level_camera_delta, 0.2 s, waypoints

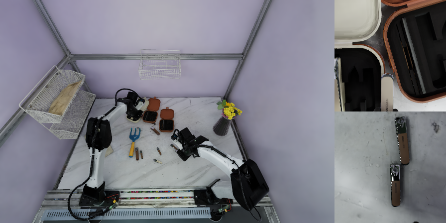R 92 821 342, -20 95 22, 73 0 69, 27. L -211 830 629, 17 93 31, 88 0 -48, 11. Camera 883, 0 78 63, 100 0 0

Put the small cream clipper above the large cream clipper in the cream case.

R499500500500500500501 L485507510500497501489
